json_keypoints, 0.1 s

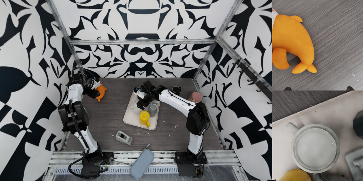R 351 9 142, 26 35 -90, 82 -58 1, 93. L 441 377 149, 45 -27 -85, -56 -83 -3, 64. Camera -126 63 885, 63 -1 -78, -1 -100 1
{"right": {"points": [319.6, -33.3, 250.2, 304.5, 41.9, 142.0, 396.7, -23.5, 142.8]}, "left": {"points": [387.0, 409.3, 251.3, 418.0, 342.0, 148.0, 464.9, 411.4, 150.9]}}

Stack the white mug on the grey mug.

{"right": {"points": [316.4, -28.8, 250.1, 299.2, 44.9, 141.0, 392.6, -20.1, 141.7]}, "left": {"points": [407.2, 462.0, 251.1, 432.8, 395.0, 147.7, 478.4, 455.4, 147.6]}}
